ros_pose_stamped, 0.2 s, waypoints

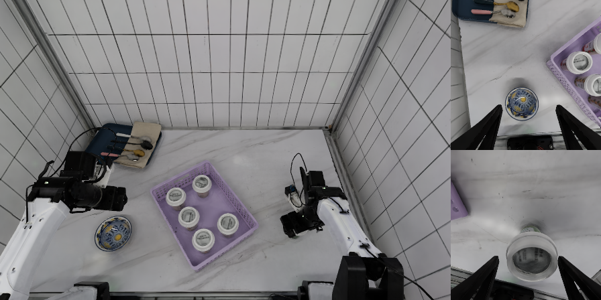R 226 -303 76, 11 7 -99, 34 -94 -2, 91. L 266 293 192, 40 -4 -91, -9 -100 0, 85. Camera -116 -62 889, 64 0 -77, 0 -100 0
right_pose: {position: {x: 0.2259, y: -0.3029, z: 0.0760}, orientation: {x: -0.983, y: -0.173, z: -0.061, w: 0.022}}
right_gripper: {position: 0.0907}
left_pose: {position: {x: 0.2658, y: 0.2929, z: 0.1919}, orientation: {x: 0.977, y: -0.045, z: 0.207, w: 0.010}}
left_gripper: {position: 0.0853}

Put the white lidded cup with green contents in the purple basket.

right_pose: {position: {x: 0.2372, y: -0.3031, z: 0.0641}, orientation: {x: -0.982, y: -0.174, z: -0.077, w: 0.020}}
right_gripper: {position: 0.0918}
left_pose: {position: {x: 0.2659, y: 0.2928, z: 0.1920}, orientation: {x: 0.977, y: -0.045, z: 0.207, w: 0.010}}
left_gripper: {position: 0.0857}
